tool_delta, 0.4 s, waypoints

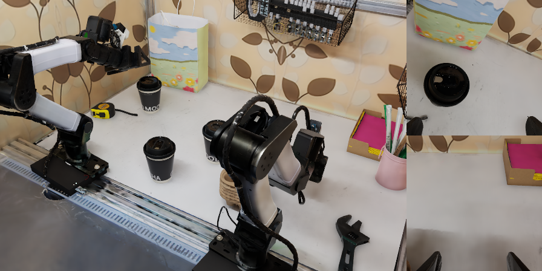R 285 661 851, 37 41 84, 90 5 -42, 58. L -217 544 1194, 54 53 65, 84 -40 -37, 92. Camera 763, 0 57 82, 100 0 0

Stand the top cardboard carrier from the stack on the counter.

R502485488526487488499 L499475522481506533500
